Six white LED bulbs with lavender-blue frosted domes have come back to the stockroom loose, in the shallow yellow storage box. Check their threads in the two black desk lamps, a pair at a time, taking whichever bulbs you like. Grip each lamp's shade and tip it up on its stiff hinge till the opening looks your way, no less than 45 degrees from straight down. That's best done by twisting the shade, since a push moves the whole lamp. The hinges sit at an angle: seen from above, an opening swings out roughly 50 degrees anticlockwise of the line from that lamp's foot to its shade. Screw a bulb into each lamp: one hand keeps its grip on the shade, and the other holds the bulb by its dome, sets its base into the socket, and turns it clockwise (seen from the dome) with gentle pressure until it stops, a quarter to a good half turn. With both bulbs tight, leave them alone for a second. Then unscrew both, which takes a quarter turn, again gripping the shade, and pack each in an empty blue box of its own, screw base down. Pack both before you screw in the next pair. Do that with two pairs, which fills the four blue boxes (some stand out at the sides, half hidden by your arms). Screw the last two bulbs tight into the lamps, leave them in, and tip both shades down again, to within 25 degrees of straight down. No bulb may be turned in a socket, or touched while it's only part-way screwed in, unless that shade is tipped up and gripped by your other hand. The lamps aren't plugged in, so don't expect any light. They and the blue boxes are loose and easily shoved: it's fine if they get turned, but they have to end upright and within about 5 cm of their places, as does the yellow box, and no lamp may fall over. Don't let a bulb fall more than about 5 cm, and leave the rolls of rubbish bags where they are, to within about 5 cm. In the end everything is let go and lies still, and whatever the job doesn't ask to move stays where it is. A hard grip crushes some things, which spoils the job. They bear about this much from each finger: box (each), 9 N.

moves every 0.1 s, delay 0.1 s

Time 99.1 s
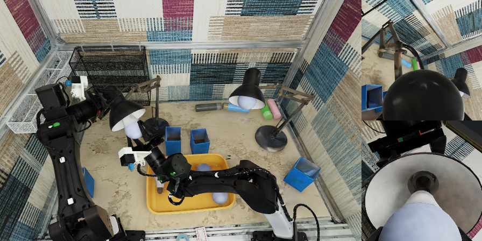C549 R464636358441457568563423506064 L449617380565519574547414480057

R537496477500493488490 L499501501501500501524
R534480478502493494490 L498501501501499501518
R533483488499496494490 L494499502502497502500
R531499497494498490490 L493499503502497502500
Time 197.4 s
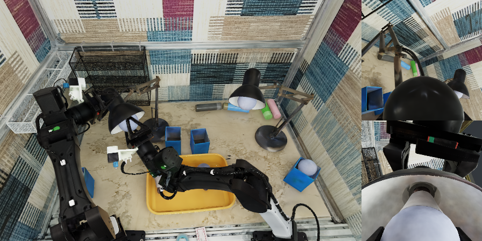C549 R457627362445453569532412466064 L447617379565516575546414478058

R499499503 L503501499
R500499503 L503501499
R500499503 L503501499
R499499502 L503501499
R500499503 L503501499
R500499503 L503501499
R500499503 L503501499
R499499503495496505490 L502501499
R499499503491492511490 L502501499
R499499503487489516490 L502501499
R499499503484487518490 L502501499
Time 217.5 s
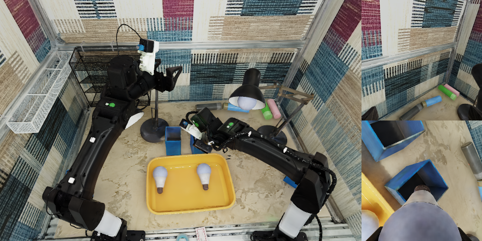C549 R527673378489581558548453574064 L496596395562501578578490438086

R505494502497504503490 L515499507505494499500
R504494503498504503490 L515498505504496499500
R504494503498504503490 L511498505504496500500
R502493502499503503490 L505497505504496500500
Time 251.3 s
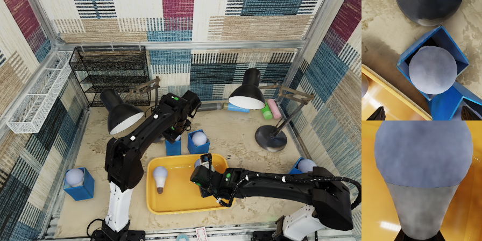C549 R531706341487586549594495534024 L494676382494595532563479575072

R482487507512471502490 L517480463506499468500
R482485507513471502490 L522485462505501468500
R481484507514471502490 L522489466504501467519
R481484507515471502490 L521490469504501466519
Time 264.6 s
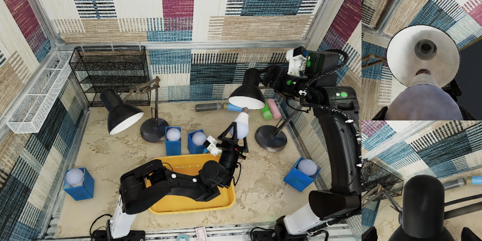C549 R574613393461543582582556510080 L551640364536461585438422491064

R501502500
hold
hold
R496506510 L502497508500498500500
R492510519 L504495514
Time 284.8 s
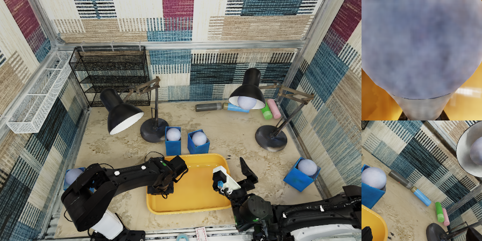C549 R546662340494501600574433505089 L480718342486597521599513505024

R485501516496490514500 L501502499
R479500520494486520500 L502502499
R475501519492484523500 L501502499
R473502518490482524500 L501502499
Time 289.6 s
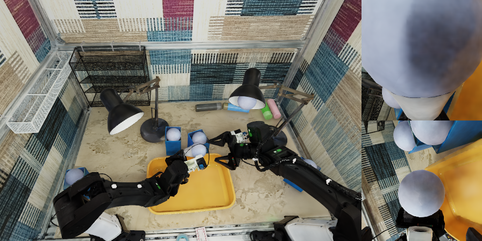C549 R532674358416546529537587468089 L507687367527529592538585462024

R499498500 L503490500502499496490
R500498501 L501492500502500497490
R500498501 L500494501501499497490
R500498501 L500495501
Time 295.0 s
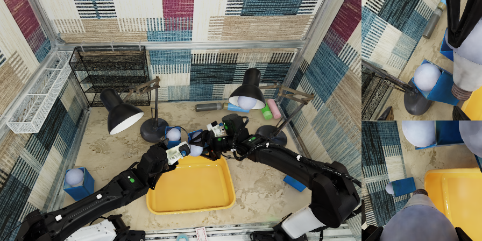C549 R514677364416549520549587495065 L492666362536538585552567447055

R490497503523493498500 L480499474477507492500
R491498503522494498500 L480499470478506491525
R491498503522494498500 L480499467478504490525
R491500502520494498500 L479496469480502489513
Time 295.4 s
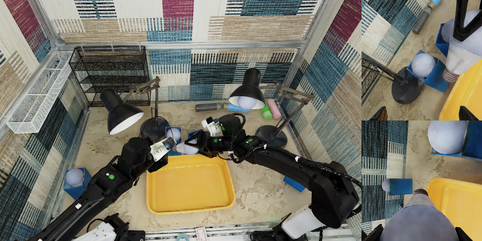C549 R510674365415546524551585516065 L484661357543549576557551435080

R491501501520494497500 L479489466482500487500
R491502501521494497500 L480489464482499486500
R492502500520495497500 L482492466483499487500
R491501500521495497500 L482489464483497486500
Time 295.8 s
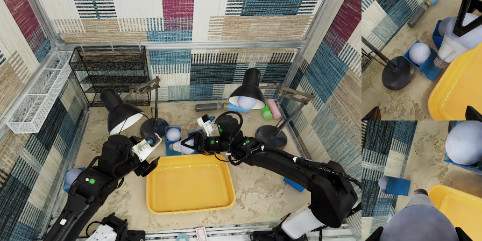C549 R507673365414544527551579535065 L475654350546551573567534434080

R490500500523495497500 L483488463483495484500
R491500500520495497500 L488490467486496486500
R491499500522495497500 L487487470487493485500
R490499501525495497500 L486483473488490484500
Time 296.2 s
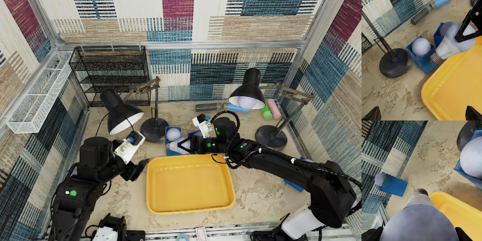C549 R503671365414541529550569552065 L469647342547551572576519438080

R487497500528494496500 L482477478489485483500
R486497499529494496500 L484475480490484482500
R487496499530495496500 L488478483490484481500
R488494500531495496500 L490481486490484480500
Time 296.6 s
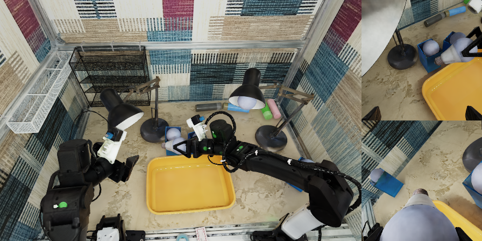C549 R499669364413536532548552571065 L459636339536548580590504457080

R489494500531496496500 L492478492492486480500
R489495500529497496500 L494476496495488480500
R492497500523498497500 L499480498496493483500
R495498501519499498500 L504485501497498484500
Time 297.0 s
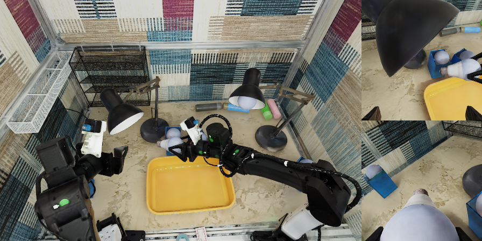C549 R494666363412530536545530584065 L452626339525545586597489477080

R497500501515500498500 L506487503498501485500
R498501500513500499500 L506487504499502486500
R498502499510500499500 L504489504499501488500
R499503499509500499500 L505491503500502489500
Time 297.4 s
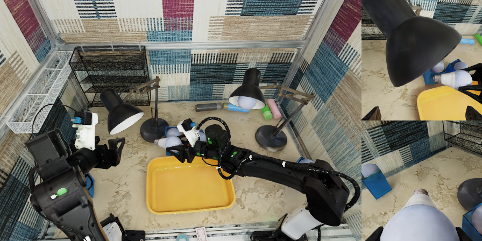C549 R493665364412528539544519588065 L452622341529542586595480478080

R499503500507500500500 L505492502500502491500
R499503499506500500500 L504492502500502492500
R499503499506500500500 L504492502500502492500
R499504499506500500500 L503493502500501492500
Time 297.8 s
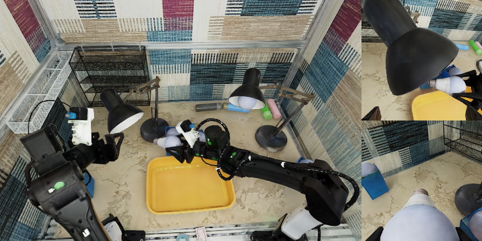C549 R492664364412526540544513589065 L452619342531540586594475477080

R500504499505500500500 L503495501499501493500
R501505499503500500500 L504497500499501494500
R501505499 L504498499499502496500
R501505499 L504500498499502496500
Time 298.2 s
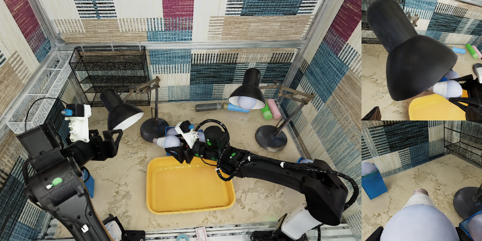C549 R492663364412525540544510590065 L451617343532538586593471478080

R501505499 L504500498499502497500
R501504499 L504501498499502497500
R500502499 L505501498500502497500
L504501498
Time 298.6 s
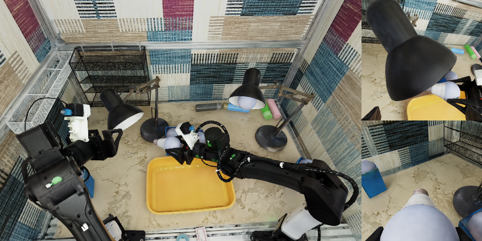C549 R492665363412525540544509589065 L452617343534538586592469477080

L502501499
L501502499
L501502499
L500503500
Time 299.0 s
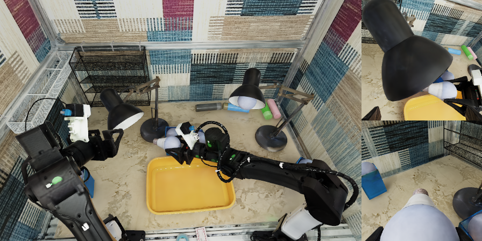C549 R492664364412524541544509589065 L452616343535537586592468477080

L500502500
hold
hold
R496499498508500498500 L494491511500501493500
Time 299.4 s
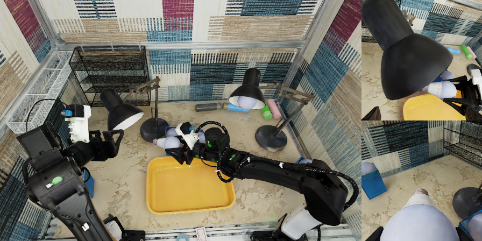C549 R492664364412524541544509589065 L452617343535537586592467477080

R492496496516499497500 L489481521499502485500
R489492495523499496500 L483481530497504477500
R488489496527499495500 L481486533495506473500
R489485497530500496500 L484495530493507472500
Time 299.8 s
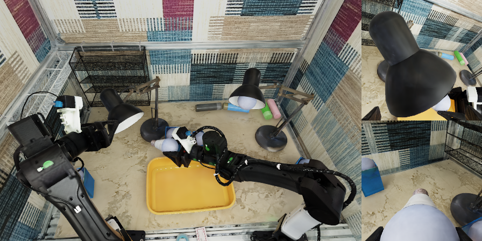C549 R489664361412521542541492591065 L446614351543533584584452476080

R490484498531501496500 L488495525494508472500
R491484497531501496500 L489496523495508473500
R491483497531502495500 L490494520496507473500
R492482496531503495500 L491494517496506476500
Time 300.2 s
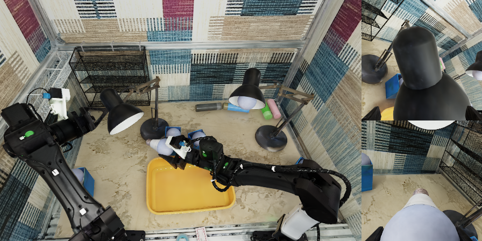C549 R485660359412512546539465585065 L439616361557526578566428476080

R492482496531504495500 L492495515496505478500
R493483496530505495500 L495494510498504483500
R493484496530505495500 L498493506499503487500
R494484495530506495500 L500493502500502491500
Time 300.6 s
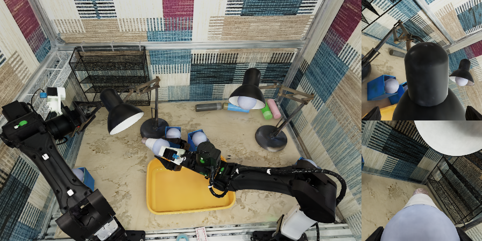C549 R481656356413503549537439570065 L436616365564519575552418476080

R494483494530507496500 L500494501499501494500
R495482493530508496500 L499496501499501495500
R496481493530509496500 L499497501499500496500
R497481493529510495500 L499496501499500497500
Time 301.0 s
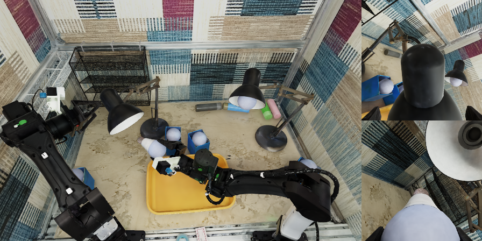C549 R479653352415495552536422552065 L436616366565517574549416476080

R498480494529511495500 L500496500
R499480495528512496500 L500496500
R499479496528513496500 L500497500
R499478496528514496500
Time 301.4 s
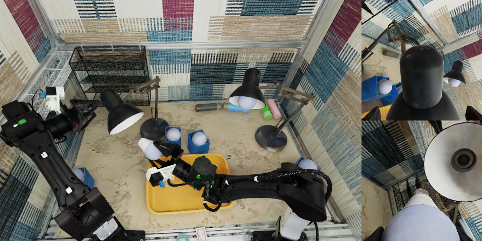C549 R476649348419484556533408522065 L436615366565516574548415476080

R500475495527515496500
R501472495526515497500
R501470496524515498500
R502470499520513500500
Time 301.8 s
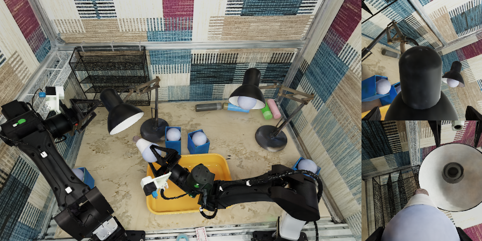C549 R475647344423475559527404495065 L436615366565516574547415477080

R502472500517512501500
R502474501514511501500
R501476500513510501500
R499477500511509501500
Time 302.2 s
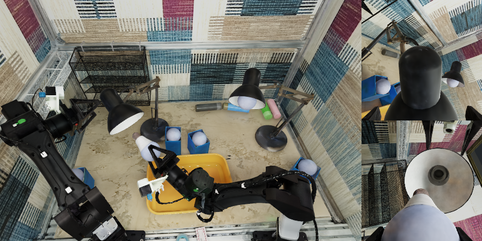C549 R475643343429468562523405478065 L436615366565516574547415477080

R499477501510508502500
R499480502507506502500
R500484502504504503500
R500486502503502503500
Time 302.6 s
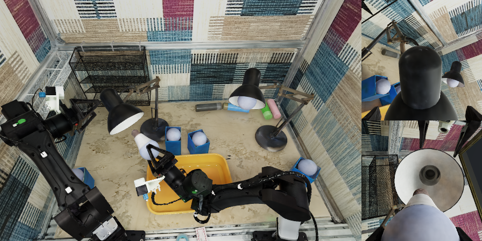C549 R475640343432464564521407470065 L436615366565516574547415477080

R500488501502501503500
R499489501
R499488501
R499490501
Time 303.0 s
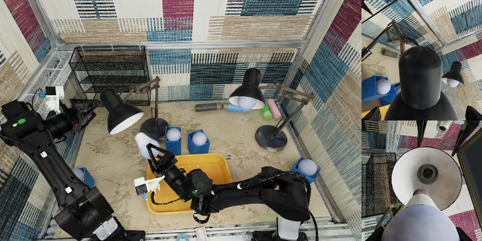C549 R475639343433462564521408468065 L436615366565516574547415477080

R500494501
hold
hold
hold
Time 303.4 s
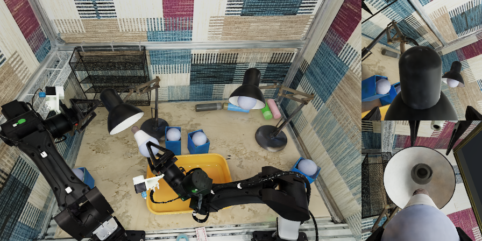C549 R475637343434461564523408468065 L436615366565516574547415477080

R493498506 L501501503
R486495512501500500500 L502501505
R481492518 L505503511
R478494520502499498500 L509505514
R480497519502498496500 L513504519
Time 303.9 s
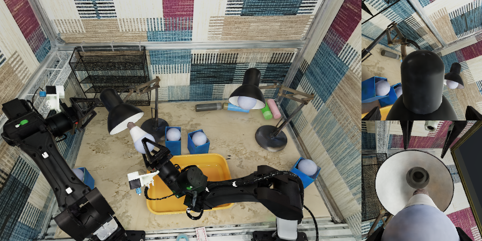C549 R471634345436458564526409466065 L436616368566515574545414477080

R481500515502497496500 L512502522501499502500
R485504509501497496500 L507500519502498502500
R489506504500497496500 L504500518502497502500
R493507501500498496500 L504500516502496502500
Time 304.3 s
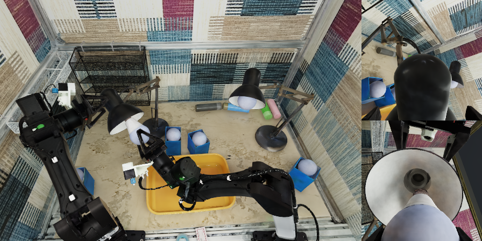C549 R467632351436457563525410464065 L441617373568515571543413476080

R495505500500498496500 L506501513502496503500
R496504500500498497500 L507500511502497503500
R496504500500498497500 L505499509502496503500
R497503501 L505500509502496503500
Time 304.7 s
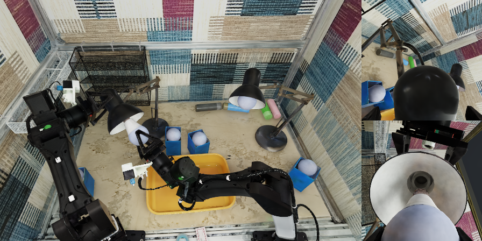C549 R466633351434458563524410465065 L444617376568515572544413476080

R498501501 L505502509501496502500
L505502509502497502500
L503501507502497502500
L501500504502497502500
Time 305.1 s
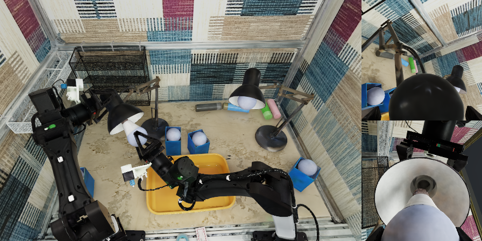C549 R465633350433459562523409465065 L445618378568515572544413477080

L500500502502497503500
L500500501502497503500
L500500501502497503500
L500500501502498502460
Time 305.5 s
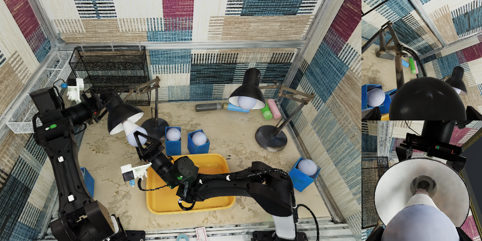C549 R465633350433459562523409465065 L445618379567516573545413477080

L501500501502498502460
L500501501501499501479
L499502502500498501484
L499502502500499501484
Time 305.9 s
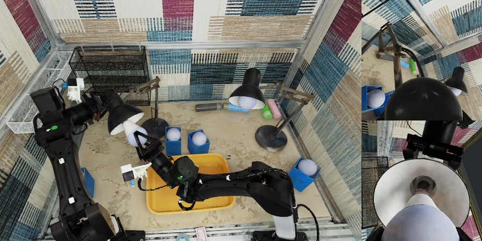C549 R465633350433459562523409465065 L446618379567515573545414477057

L499502502500499501484
L499501502
L499501502
L499501502
L499501501
L499501501
L499501501
L499501501
L499501502
L499501501
L499501501
R499497505500501502500 L499501502
R497495510500502503500 L499501502
R493495514501502503500 L499501501
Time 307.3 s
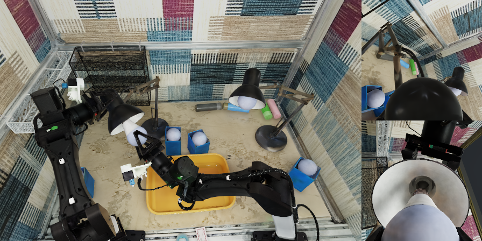C549 R465631351434458562525410465065 L446618379567515573545414477057

R489499515501502503500 L499501501
R489504512 L498501502
R490506508 L498501502
R493505505500501500500 L499501501
